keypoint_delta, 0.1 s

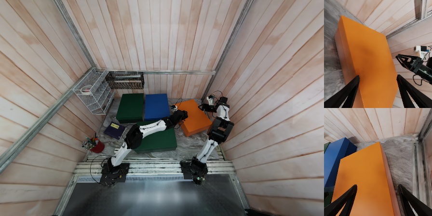R 398 710 599, -41 64 65, 90 40 17, 89. L 191 702 512, 56 42 72, 65 -76 -6, 77. Camera 874, 0 77 64, 100 0 0

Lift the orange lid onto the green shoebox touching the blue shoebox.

R487517497496498498504503498 L495511499497508499502501496
